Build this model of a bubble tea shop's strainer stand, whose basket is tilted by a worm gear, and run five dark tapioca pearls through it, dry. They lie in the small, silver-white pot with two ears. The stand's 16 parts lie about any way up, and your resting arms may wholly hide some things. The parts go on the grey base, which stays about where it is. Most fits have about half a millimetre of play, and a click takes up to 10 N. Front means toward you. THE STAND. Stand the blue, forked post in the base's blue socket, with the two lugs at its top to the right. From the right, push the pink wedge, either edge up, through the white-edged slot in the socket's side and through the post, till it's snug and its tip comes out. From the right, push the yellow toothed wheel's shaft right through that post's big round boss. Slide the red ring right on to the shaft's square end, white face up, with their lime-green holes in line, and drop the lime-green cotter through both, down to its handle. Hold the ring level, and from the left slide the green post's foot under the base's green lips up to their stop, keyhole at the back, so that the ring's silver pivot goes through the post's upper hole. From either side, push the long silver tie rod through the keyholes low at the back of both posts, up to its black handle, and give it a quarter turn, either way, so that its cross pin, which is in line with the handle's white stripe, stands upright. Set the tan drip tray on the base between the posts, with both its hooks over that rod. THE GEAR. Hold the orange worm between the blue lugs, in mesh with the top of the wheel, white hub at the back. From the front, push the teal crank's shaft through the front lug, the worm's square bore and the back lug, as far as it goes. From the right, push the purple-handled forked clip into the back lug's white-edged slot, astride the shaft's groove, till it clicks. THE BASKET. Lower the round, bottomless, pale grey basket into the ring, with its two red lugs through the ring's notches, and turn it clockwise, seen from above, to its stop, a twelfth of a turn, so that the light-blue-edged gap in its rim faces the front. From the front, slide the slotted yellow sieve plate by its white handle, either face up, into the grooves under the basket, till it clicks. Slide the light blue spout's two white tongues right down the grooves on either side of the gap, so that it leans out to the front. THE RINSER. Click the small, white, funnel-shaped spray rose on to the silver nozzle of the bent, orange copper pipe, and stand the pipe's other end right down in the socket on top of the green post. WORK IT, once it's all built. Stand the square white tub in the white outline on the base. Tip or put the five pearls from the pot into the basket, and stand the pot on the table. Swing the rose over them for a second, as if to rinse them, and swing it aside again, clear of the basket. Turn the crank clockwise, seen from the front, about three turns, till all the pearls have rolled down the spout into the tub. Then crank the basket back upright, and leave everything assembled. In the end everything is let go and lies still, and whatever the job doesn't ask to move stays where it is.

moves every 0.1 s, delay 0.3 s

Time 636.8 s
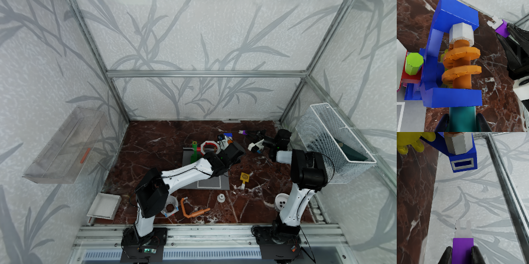C550 R569676395413502550506401513019 L545674361537563568586449499023

R486490490507499498490 L500503505
R487491492504501499490 L500503505
R487491493 L500503505
R490491494501501500490 L500503505
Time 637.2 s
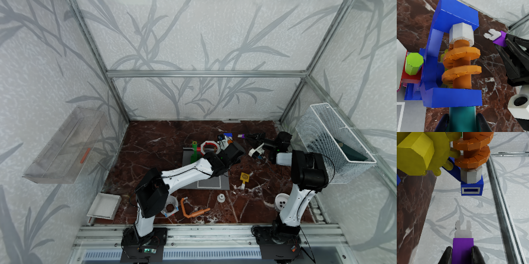C550 R567676389410500543501400502019 L545674361537563568586449499023

R490490495 L500503505
R489491494500500500490 L500503505
R489491494 L500503505
R489492494499500500490 L500503505
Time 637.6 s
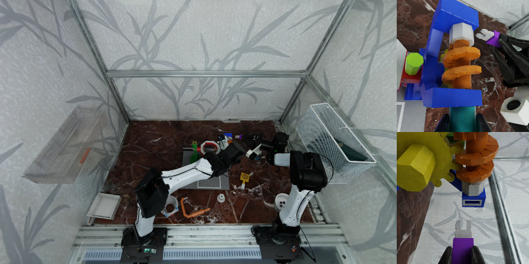C550 R563676388409500541500400500019 L545674361537563568586449499023

R492492495 L500503505
R495493495 L500503505
R498493495 L500503505
R499493495 L500503505
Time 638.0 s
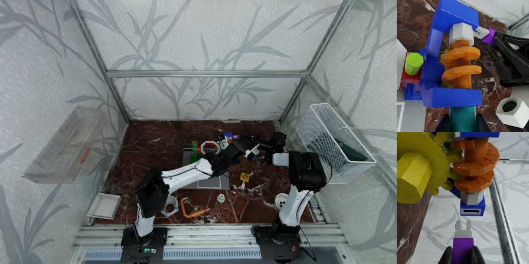C550 R560676388408500540500400499019 L545674361537563568586449499023

R499492495 L500503505
R498492495 L500503505
R499493496 L500503505
R498497498 L500503505
